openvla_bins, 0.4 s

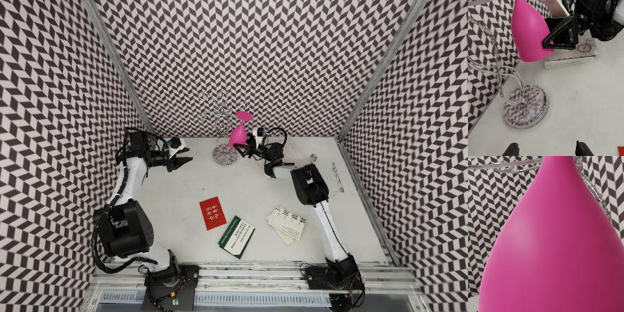R 21 -75 923, -90 -43 -1, 29 -63 72, 79. L -188 -6 782, 81 -13 57, 39 85 -36, 41. Camera 871, -2 -63 -78

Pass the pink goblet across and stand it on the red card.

127 128 128 128 128 128 189 128 128 128 128 128 128 115
